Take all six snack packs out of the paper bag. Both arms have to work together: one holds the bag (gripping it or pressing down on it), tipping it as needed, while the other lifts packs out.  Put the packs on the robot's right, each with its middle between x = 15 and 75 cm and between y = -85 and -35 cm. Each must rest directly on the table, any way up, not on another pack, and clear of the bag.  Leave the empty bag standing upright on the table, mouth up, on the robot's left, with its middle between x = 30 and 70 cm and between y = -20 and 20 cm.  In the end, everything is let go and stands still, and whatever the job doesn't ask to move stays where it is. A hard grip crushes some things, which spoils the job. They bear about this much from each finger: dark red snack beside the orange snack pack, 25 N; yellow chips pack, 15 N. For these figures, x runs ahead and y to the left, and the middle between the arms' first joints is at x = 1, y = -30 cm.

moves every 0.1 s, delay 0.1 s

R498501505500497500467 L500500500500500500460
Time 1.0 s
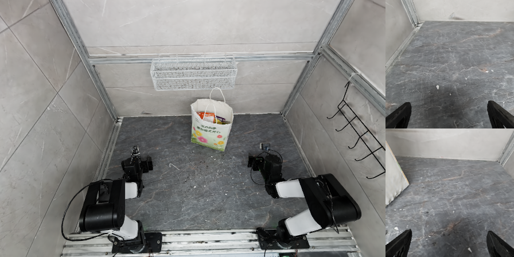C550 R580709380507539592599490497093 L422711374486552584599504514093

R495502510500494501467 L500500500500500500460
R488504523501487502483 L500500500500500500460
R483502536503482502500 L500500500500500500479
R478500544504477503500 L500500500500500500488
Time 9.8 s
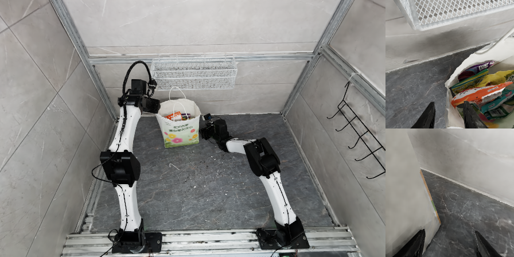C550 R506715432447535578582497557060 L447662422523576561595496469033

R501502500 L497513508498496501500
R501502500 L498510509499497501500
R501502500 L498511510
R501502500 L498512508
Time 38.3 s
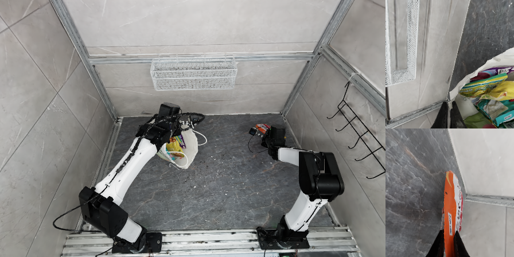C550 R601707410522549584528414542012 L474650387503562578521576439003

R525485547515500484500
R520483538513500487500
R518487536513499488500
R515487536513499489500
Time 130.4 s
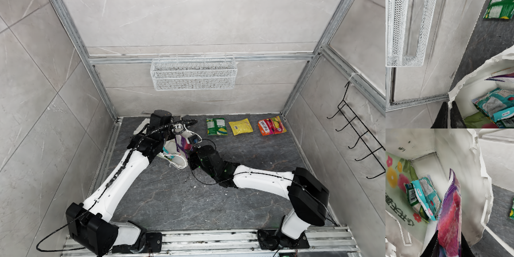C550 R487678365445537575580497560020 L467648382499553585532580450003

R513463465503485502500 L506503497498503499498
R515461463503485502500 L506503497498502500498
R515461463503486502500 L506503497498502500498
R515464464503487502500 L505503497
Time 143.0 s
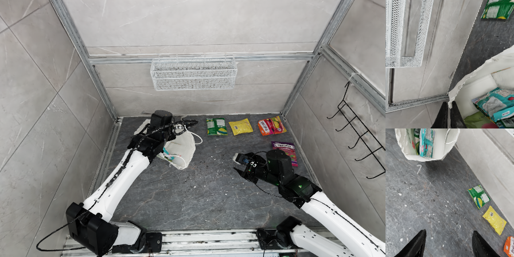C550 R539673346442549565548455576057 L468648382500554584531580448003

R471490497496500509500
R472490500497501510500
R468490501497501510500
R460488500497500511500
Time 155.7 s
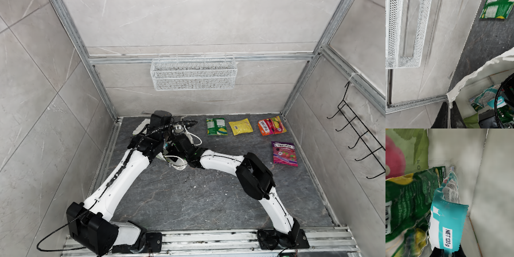C550 R459700382435549558552473581007 L469649382503555583531579447003

R520475485505499505500 L493498501500496502498
R521469484506499507500 L488500503500494503498
R523464483507499507500 L485501504500493505498
R527459483508500508500 L485503504500494506498
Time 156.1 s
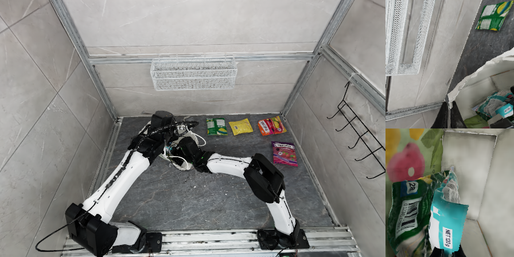C550 R465698376432547557550474582007 L472648381509554584532578446003

R530457482508501507500 L485504504499494507498
R532458482508502506500 L485504503499494507498
R533458484507502505500 L485504503499494507498
R534459484507503504500 L486506503499494507498
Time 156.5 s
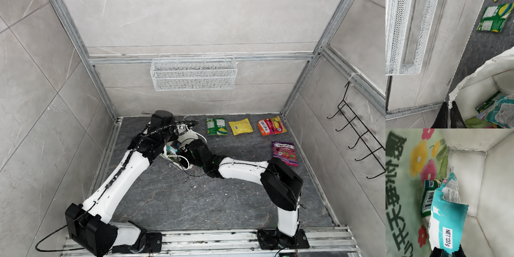C550 R472689368428541555549474583007 L472647381508553584534578447003

R536461485506504503500 L487507502498495506498
R531469491505505502500 L492509501498497505498
R532472491504505500500 L496509500497499504498
R534473490504506499500 L501509499497501502498
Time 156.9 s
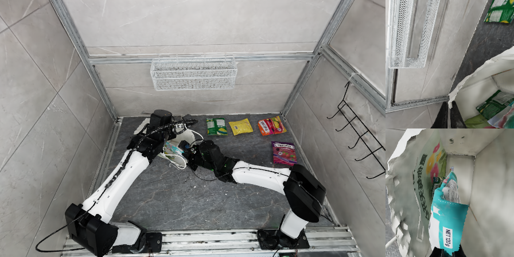C550 R480680361425538555548474584007 L467646382500552586533581451003

R535469490504506500500 L507510497496504499498
R537464489505506500500 L507509496496503498498
R537461489505506501500 L507508496496503498498
R535458490506506502500 L507508496496503498498
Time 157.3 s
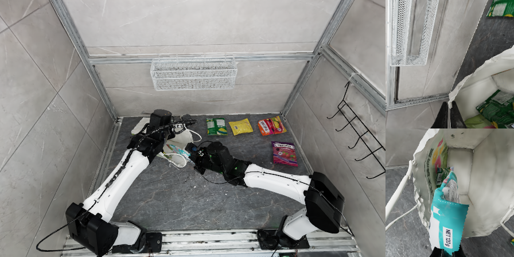C550 R488676354426542553547474585007 L466646383498552586531582452003

R536456488507506503500 L507508496497503498498
R537456487508506504500 L507507496497503498498
R535457488508506504500 L506507497497503498498
R536457488508506504500 L504506497497502499498
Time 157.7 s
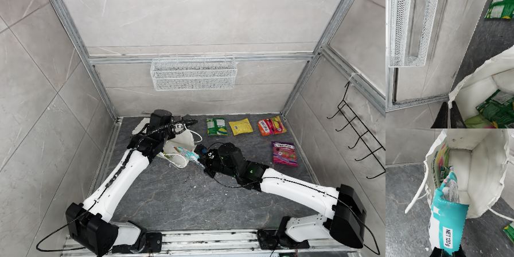C550 R498669347427544552546475585007 L467647382499553585531581450003

R536456488508506505500 L502505498
R535458488509506505500 L502504498
R538458490510507505500 L501503499
R541459493510507504500 L500502500
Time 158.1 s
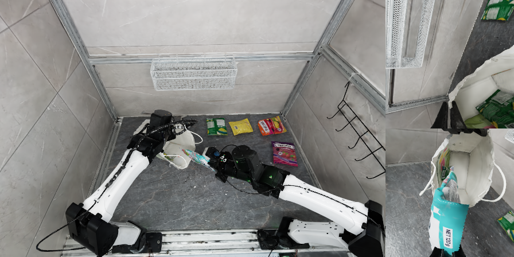C550 R507663339427544552546475585007 L468648382501554584532580448003

R538464499510507503500
R542470510510508501500 L500501500
R546475520511508499500
R545475523512508498500 L501501500
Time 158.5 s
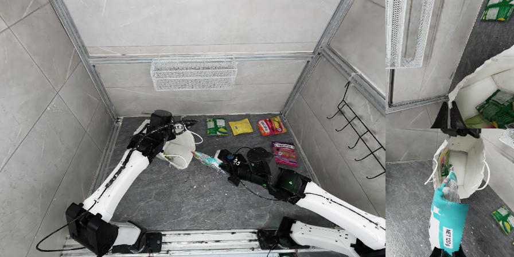C550 R518659336429546553546473585007 L468648382501554584532580448003

R542479523515507496500 L505499501498501503498
R539484523517505494500 L509498501496502504498
R535486524517505493500 L511496501496503505498
R535495526518506491500 L516496501494505508498
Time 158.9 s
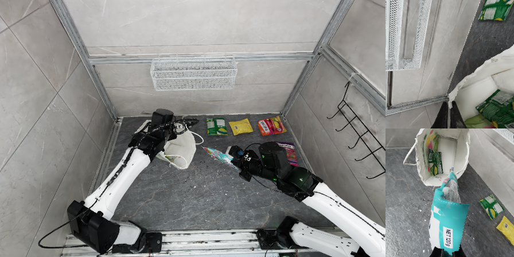C550 R532662343437551559548466581007 L470648382502557582529578445003

R533501525519506488500 L519497499492506511498
R532502525519506488500 L520499500491506512498
R533500528521507487500 L520505498489506513498
R535497531522508487500 L518510497488506515498
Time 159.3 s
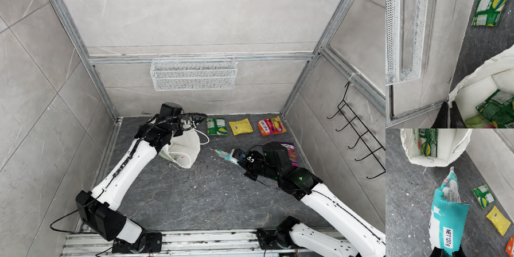C550 R539671345444557560543457580007 L477645384504561579522577440003

R534494532523509488500 L515512496488506515498
R535494534524509487500 L515513496488506516498
R536494536525509486500 L514513495488506516498
R535491536525509486500 L512512495489505515498
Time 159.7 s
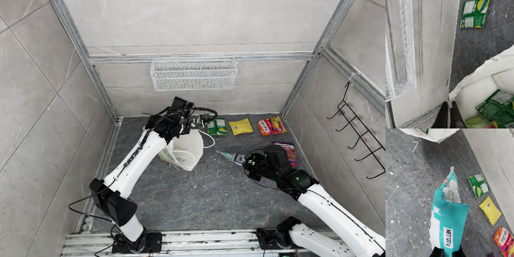C550 R547680350454561565537447576007 L485646384503569572510572431003

R536492537525510485500 L507514494491504513498
R537492538526510484500 L501516494492503512498
R537493538525510485500 L498515494493502511498
R539495538524510484500 L497512496495501509498
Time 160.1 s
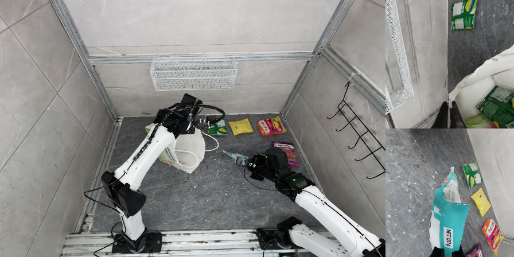C550 R556689355465561571530436570007 L490649384501574567502567426003

R539494539525510483500 L496511497497501507498
R538492539525510483500 L495511497498500506498
R539492539525510483500 L495512498498500506498
R541490540526510482500 L495511498499500505498
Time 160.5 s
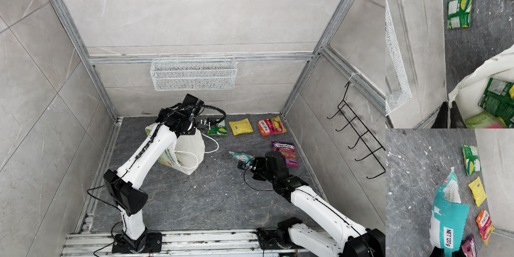C550 R564699360476561576522427565007 L490651384500576565499565424003

R541488540526510483500 L496509498499500504498
R541488540526510482500 L496507498500500504498
R541486541527510481500 L495503498501500504498
R540483539527510482500 L495502498501500504498
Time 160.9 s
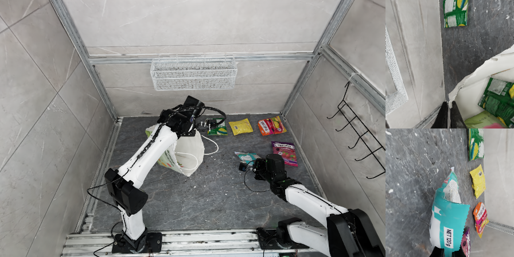C550 R573710366487559580511421560007 L490654384499577564499564423003

R538485539527510484500 L495500497501500504498
R535483539527509486500 L494500497500500503498
R529477535525509488500 L494501497500500504498
R524479528522508491500 L494500497500500503498
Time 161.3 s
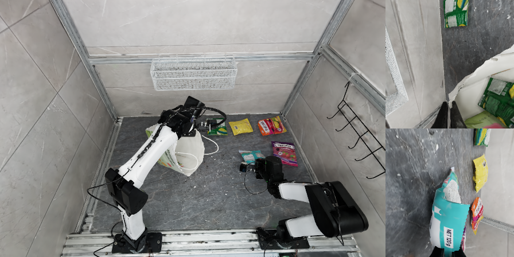C550 R580718373496552585502415552007 L490654384499577564498564423003

R521484521518508493500 L494500497
R521488519515508495500 L495499497
R521488515513509495500 L497499498
R520490511510509495500 L498498498
